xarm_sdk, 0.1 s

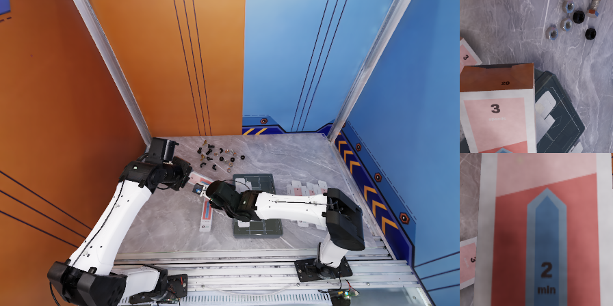R 293 70 184, 78 32 -54, 62 -47 63, 48. L 312 165 275, 53 -33 -78, 61 -48 62, 27. Camera -123 35 847, 67 -4 -74, -10 -99 -3
right.set_servo_cartesian([293.2, 70.2, 183.6, 130.4, -34.3, 86.4])
right.set_gripper_position(425)
left.set_servo_cartesian([311.9, 164.5, 275.4, 141.4, -3.0, 54.2])
left.set_gripper_position(240)

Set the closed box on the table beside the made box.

right.set_servo_cartesian([298.2, 74.5, 182.9, 129.8, -34.3, 82.2])
right.set_gripper_position(323)
left.set_servo_cartesian([315.2, 168.6, 260.7, 143.6, -6.0, 54.9])
left.set_gripper_position(232)
